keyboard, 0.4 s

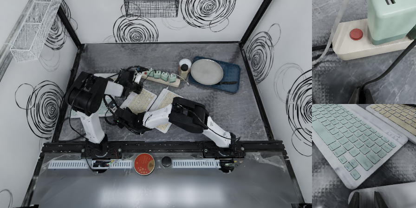R -224 835 365, -64 57 52, 63 0 78, 22. L -104 839 565, 36 71 61, 86 0 -51, 8. Camera 854, -1 89 45, 100 1 0

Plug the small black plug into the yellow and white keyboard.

L> z12
